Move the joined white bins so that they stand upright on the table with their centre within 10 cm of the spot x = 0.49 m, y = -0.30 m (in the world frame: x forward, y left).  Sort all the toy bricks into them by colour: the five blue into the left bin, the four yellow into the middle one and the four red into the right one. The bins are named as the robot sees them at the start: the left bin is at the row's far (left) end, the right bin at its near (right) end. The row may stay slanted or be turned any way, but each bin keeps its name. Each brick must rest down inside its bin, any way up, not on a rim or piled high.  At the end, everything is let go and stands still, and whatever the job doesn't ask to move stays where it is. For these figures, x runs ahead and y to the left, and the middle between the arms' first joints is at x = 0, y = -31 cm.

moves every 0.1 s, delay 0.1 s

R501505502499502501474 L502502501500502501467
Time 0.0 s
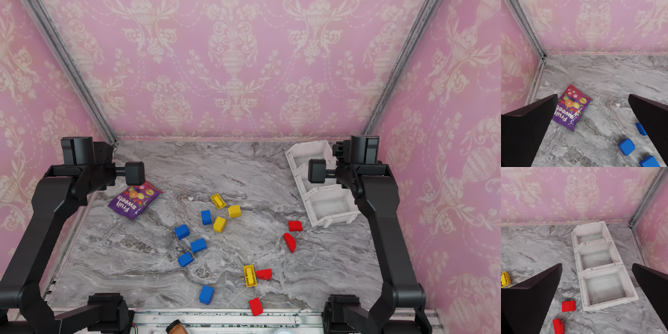C551 R560645372500564577600501499087 L405647372500565576600499500087

R502511504498505501474 L505504501499505502468
R504522507495516504488 L515513503498515507483
R506530509492525507509 L523520505497523512505
R508537511490533509500 L531528507496532516500
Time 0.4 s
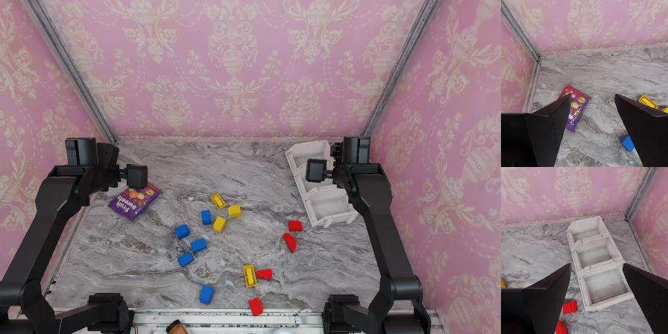C551 R561652374509568573599503485062 L409650373506567574599505487054

R509542513488537510500 L535531508495536517500
R508546514487539510500 L537532507494538518500
R508547514487539511500 L537532507495537519500
R508547514488539510500 L536532508495538519500
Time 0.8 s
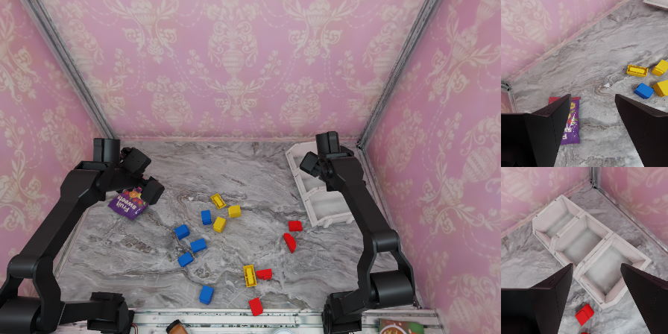C551 R564669379531581550578508438059 L423663376524575561577523441054

R508547514488540510500 L536533508495538518500
R507543513489535509500 L535532507495537518500
R506541512490531508500 L535532507495537518500
R505536512493520506500 L536532507495538518500
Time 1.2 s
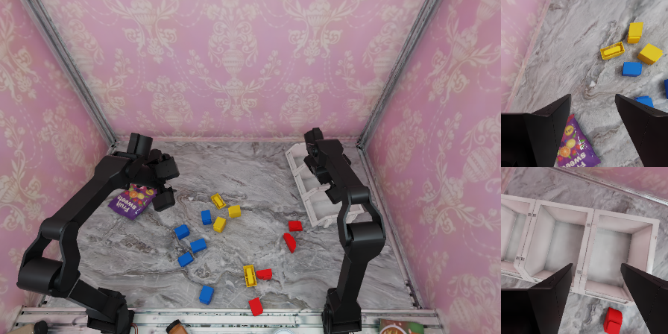C551 R567686383539590520539504408059 L436674378531585542536531412054

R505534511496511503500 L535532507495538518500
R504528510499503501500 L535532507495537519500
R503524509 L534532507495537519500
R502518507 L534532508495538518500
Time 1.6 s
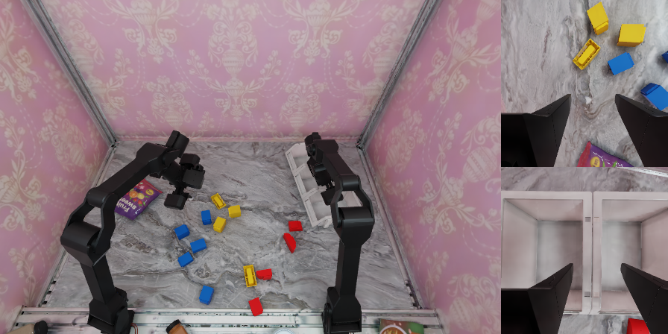C551 R569701388537593507521499402059 L451689380524596517472523407054

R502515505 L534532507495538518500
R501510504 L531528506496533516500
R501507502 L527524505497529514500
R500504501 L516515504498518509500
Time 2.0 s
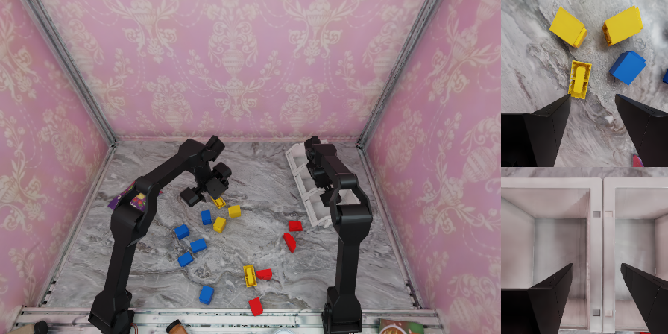C551 R570706389537593507521499402059 L464702382505600502427505432054

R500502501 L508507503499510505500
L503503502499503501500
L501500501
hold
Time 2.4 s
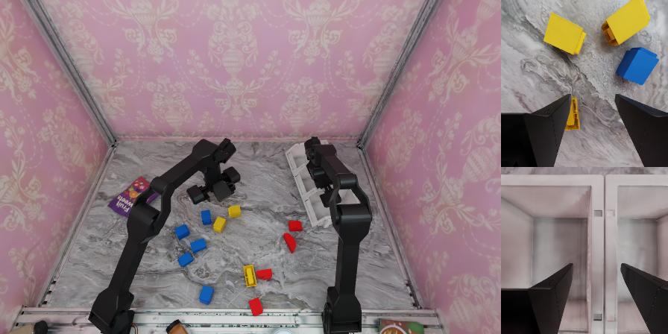C551 R570707389537593507521499402059 L467705383500600499418499442054

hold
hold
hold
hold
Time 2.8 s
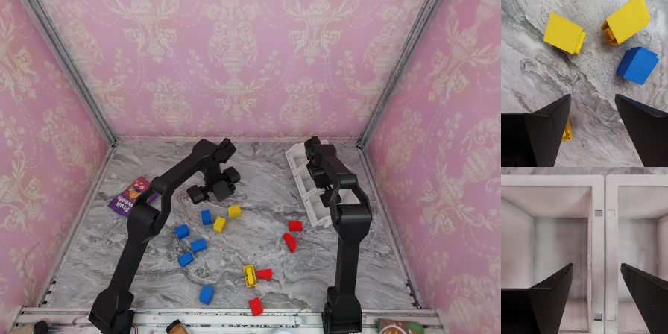C551 R570707390537593507521499402059 L467705383500600499418499442054

hold
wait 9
L500501501500498500526
L500500502500496499526
L500500507500486496514
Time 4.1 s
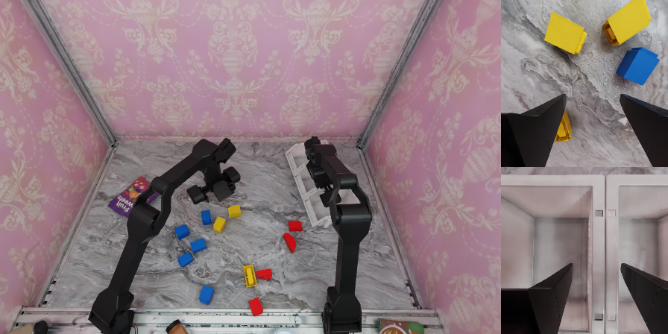C551 R570707390537593507521499402059 L467705383500600499419499442066

L500500511500478493500
L501500515499469491500
L502500518499464489500
L502499519499462488500
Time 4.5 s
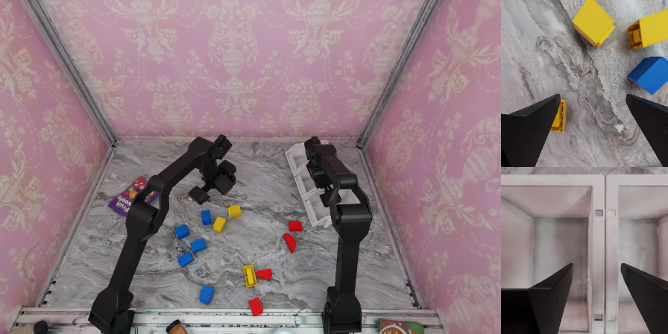C551 R570707390537593507521499402059 L468705387507600501438505422081

L501500519499462488500
L501499519499462489500
L501498519499461488500
L501499520499461488500
